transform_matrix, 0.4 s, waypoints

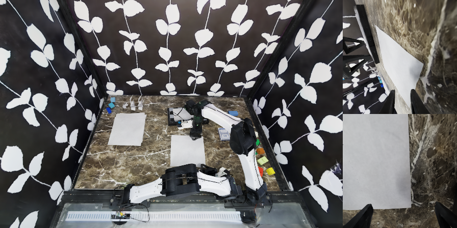R 358 -50 64, -4 3 -100, 99 -14 -4, 87. L 148 -77 46, 82 22 -53, -54 2 -84, 22. Camera -134 115 885, 62 -2 -79, -2 -100 2
right matrix: 0.138 0.990 -0.037 0.358 0.990 -0.137 0.033 -0.050 0.027 -0.041 -0.999 0.064; gripper: 0.087
left matrix: 0.172 -0.544 0.821 0.148 -0.975 0.023 0.220 -0.077 -0.138 -0.839 -0.526 0.046; gripper: 0.022

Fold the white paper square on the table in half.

right matrix: 0.137 0.980 -0.142 0.343 0.991 -0.136 0.017 -0.050 -0.002 -0.143 -0.990 0.030; gripper: 0.088
left matrix: 0.045 -0.574 0.818 0.167 -0.989 0.092 0.120 -0.006 -0.144 -0.814 -0.563 0.045; gripper: 0.014
